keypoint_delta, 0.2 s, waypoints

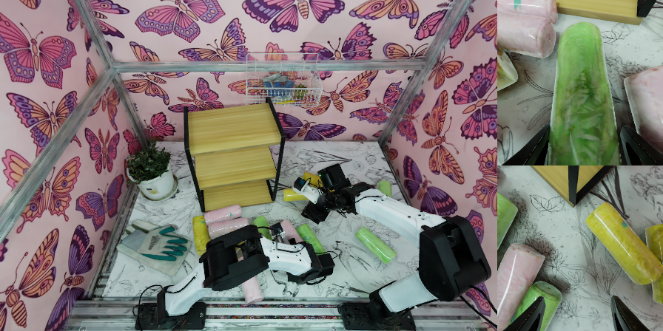R 207 766 448, -33 88 35, 60 -10 80, 65. L 81 845 339, -32 65 69, 91 2 40, 66. Camera 867, -1 77 64, 100 1 0

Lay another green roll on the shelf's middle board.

R500500500503500504497500496 L500500500464499484537501516
